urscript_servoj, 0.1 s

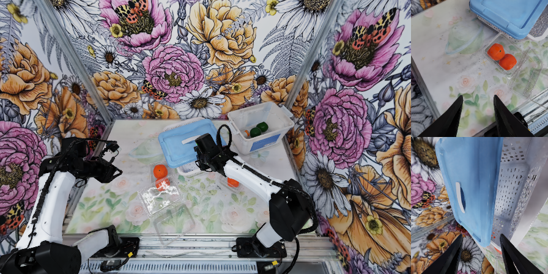R joints 39 90 69 -26 7 102, 347 -47 175, 61 32 -72, -66 -29 -69, 61. L joints 15 65 65 -68 22 41, 247 305 209, 45 -27 -85, -51 -86 0, 51. Camera -123 -68 867, 64 -1 -76, 0 -100 1
servoj([0.6891, 1.5708, 1.1996, -0.4533, 0.1255, 1.7733]) # right
rq_move(89) # right
servoj([0.2700, 1.1268, 1.1339, -1.1812, 0.3864, 0.7159]) # left
rq_move(115) # left

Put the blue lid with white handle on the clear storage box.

servoj([0.6816, 1.5613, 1.1764, -0.4654, 0.1611, 1.7749]) # right
rq_move(91) # right
